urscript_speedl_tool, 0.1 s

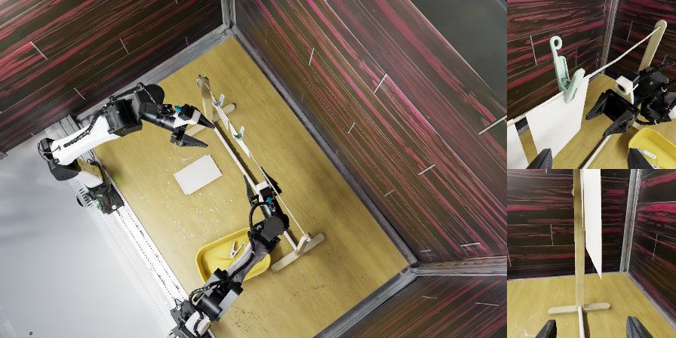R 6 1401 311, -44 -10 89, 90 -2 44, 49. L -126 1237 388, 92 23 -32, -31 -9 -95, 55. Camera 1675, 0 97 23, 100 0 0

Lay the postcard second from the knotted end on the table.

speedl(in_tool([0.009, 0.019, 0.021, 0.13, 0.11, -0.04]), a=5) # right
rq_move(114) # right
speedl(in_tool([0.045, -0.011, 0.021, -0.02, 0.05, 0.20]), a=5) # left
rq_move(99) # left
